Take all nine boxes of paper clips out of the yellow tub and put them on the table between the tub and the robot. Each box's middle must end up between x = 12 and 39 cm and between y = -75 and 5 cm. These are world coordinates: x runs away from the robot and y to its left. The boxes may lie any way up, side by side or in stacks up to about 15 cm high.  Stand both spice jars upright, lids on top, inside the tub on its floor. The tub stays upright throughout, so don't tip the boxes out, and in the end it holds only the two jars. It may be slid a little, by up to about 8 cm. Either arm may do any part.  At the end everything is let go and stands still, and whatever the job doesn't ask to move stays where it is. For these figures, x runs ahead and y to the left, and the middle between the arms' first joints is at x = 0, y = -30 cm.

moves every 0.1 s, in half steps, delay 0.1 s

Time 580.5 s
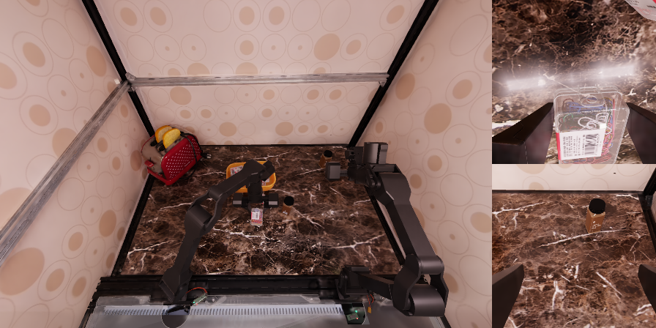C550 R587647370502566575600498499086 L507702350508598480599490491047

L499532502
L500532500497500501490
L500532500
L500530500
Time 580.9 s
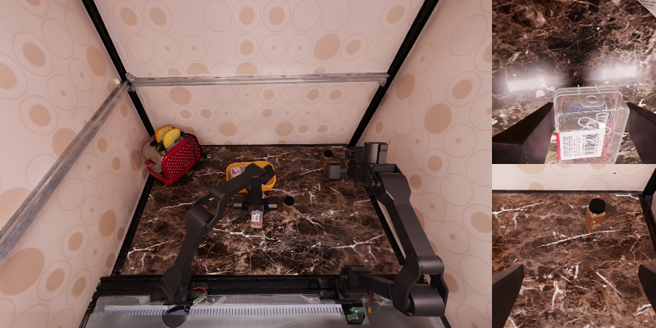C550 R587647370502566575600498499086 L507708349507597479599491491047

L499526502
L499524502
L501524498497500501490
L500516500
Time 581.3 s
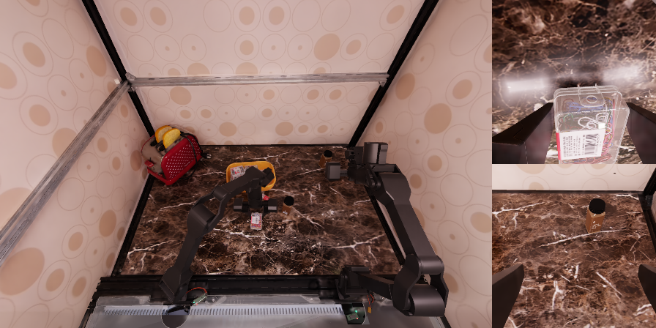C550 R587647370502566575600498499086 L507712349507597479599491491047

L500508500
L502502501500500500517
L500502500500500500517
L499500502500500500514
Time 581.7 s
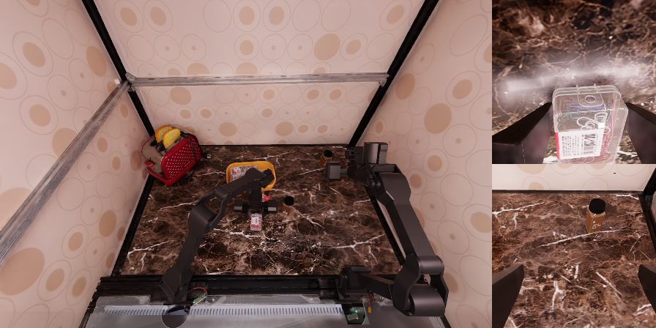C550 R587647370502566575600498499086 L507713349507597478599491491066

L500498500
L498486499
L500474500
L502468501
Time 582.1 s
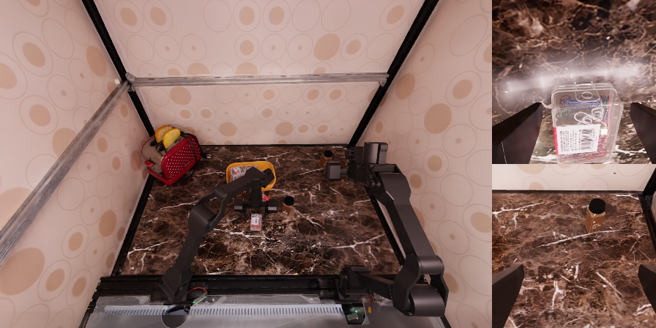C550 R587647370502566575600498499086 L507711350507597478599491491064

L500470500
L498470499
L501468498
L500472500
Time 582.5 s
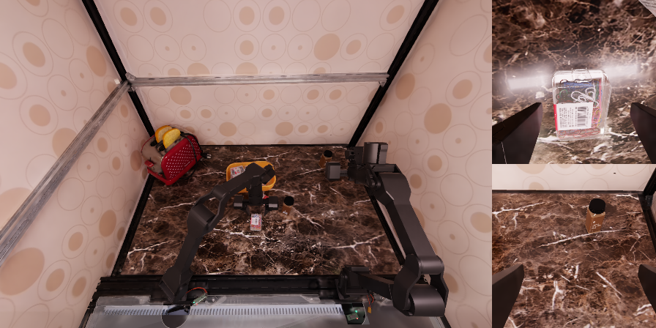C550 R587647370502566575600498499086 L507705350507597478599491491064

L500486500
hold
hold
hold
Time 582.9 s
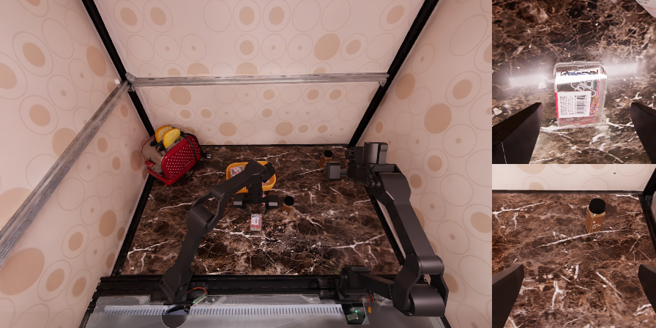C550 R587647370502566575600498499086 L507703349506597478599491491064

hold
L503498520508500501500
L509492569531500503500
L516476627556496503500
L515456665573490505500
L511436670575484506500
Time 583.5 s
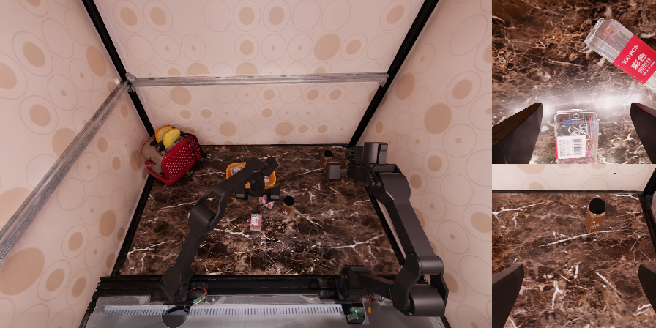C550 R587647370502566575600498499086 L510699370505599510599496490064

L504432644564484504500
L499450591542488502500
L499478538516494502500
L499496508
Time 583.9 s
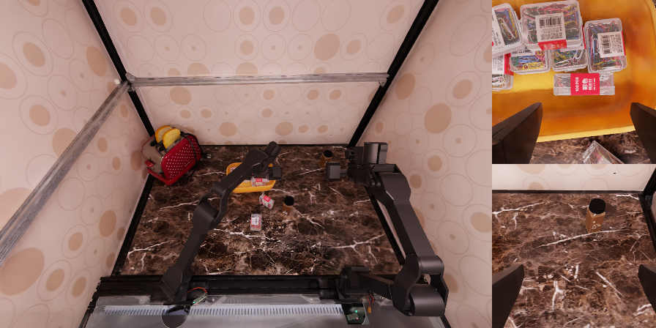C550 R587647370502566575600498499086 L511690391501591541600500498064

hold
hold
hold
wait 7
L501510504499500497519
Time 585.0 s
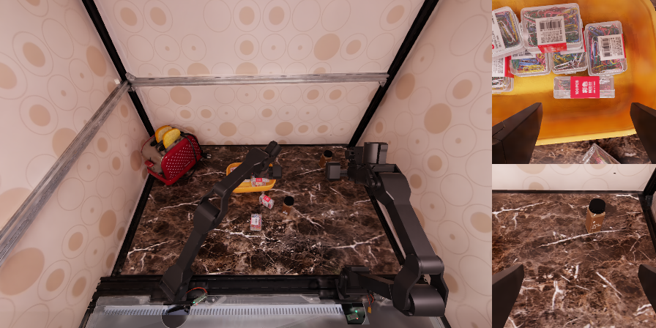C550 R587647370502566575600498499086 L511690391501592540600500498064

L500522511496500494519
L499528515494500494509
L500530513494500494500
L500526513494500494500
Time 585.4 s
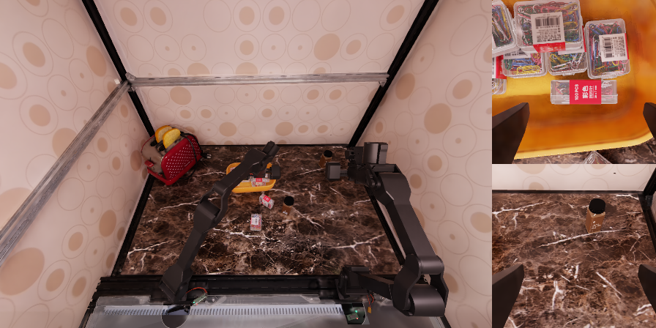C550 R587647370502566575600498499086 L511695393504593537600497499083

L499526515494500494500
L502528513494500494500
L501520509496500494500
L502520507
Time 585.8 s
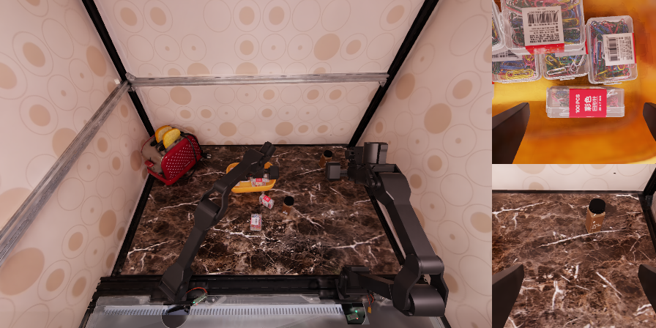C550 R587647370502566575600498499086 L511700395508594533600492499083

L502526505
L504530506497500501500
L504528506
L505528504498502499500
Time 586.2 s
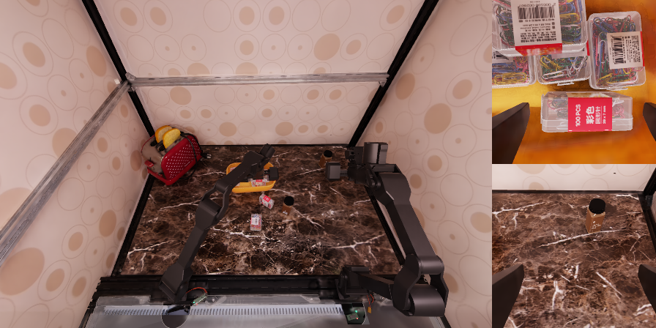C550 R587647370502566575600498499086 L512706396508594532600492499083

L504530501496502499500
L502520501
L501516503
L501518503
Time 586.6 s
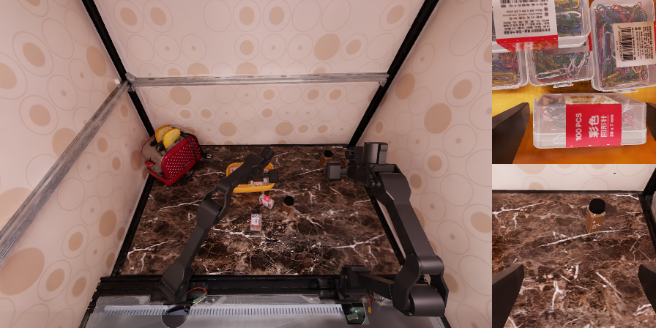C550 R587647370502566575600498499086 L512710396509595530600491499083

L499518504
L502510501
L503506499499500502470
L499502502500500500470
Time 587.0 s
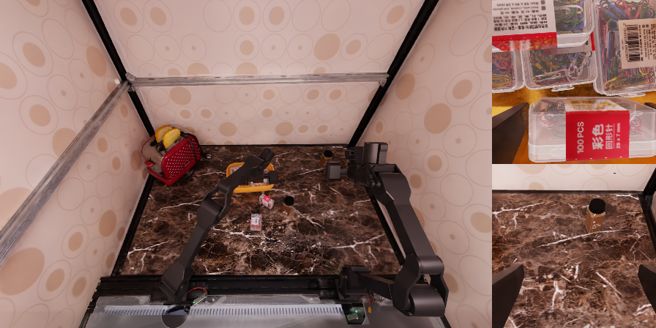C550 R587647370502566575600498499086 L512713397509595530600491499069

L500500500500500500484
L498502499500500500487
L499498502500500500487
L500498500500500500487
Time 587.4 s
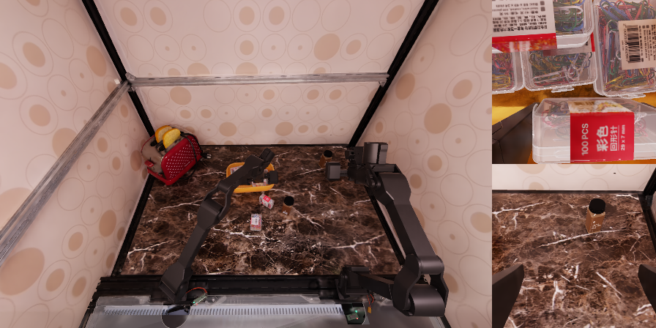C550 R587647370502566575600498499086 L512713397509595531600491499066

L498486499
L497478497
L497468497
L498466495503500499490
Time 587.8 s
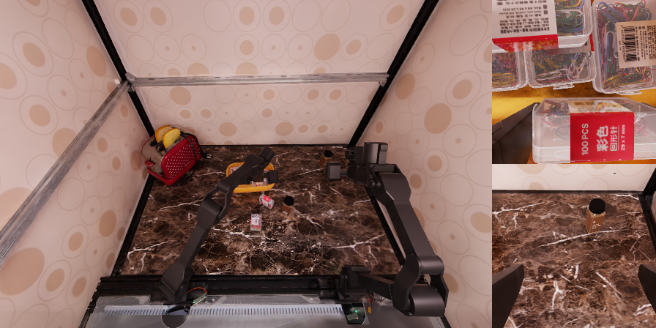C550 R587647370502566575600498499086 L512710396508595530600492499066

L497468497
L494470498504500501490
L497470497
L498468493504500499490
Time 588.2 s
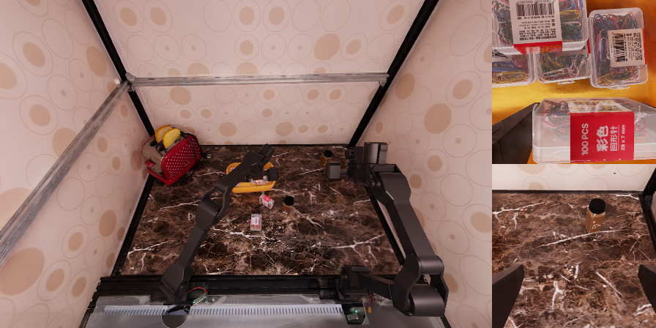C550 R587647370502566575600498499086 L511704396508594532600492499066

L497470490
L496472492
L499470491503498499490
L496468492
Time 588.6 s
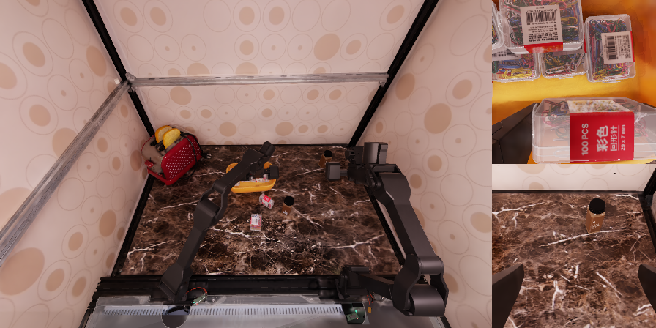C550 R587647370502566575600498499086 L511698394508594534600492498066

L496470492504500501490
L496472494
L498484495
L501494498
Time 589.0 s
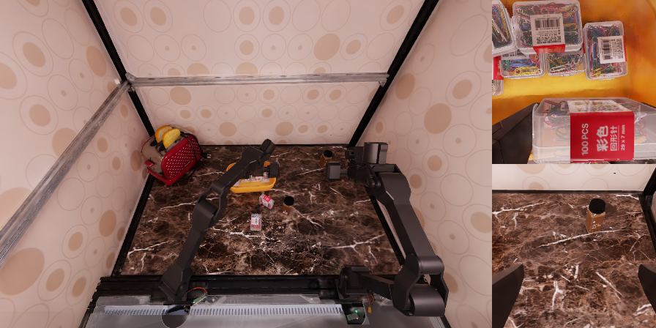C550 R587647370502566575600498499086 L510693393508593535600492499066

hold
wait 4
L505502493500504500490
L514504473496516505490
L531506443492534512490
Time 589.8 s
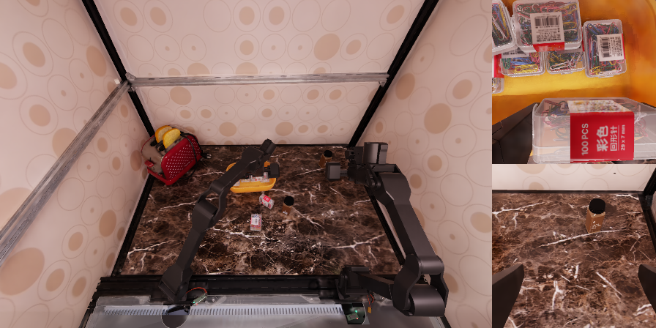C550 R587647370502566575600498499086 L511693392508593535600493497066

L545506416490552516490
L551506393487564519490
L550508380484572520490
L545506369484578520490
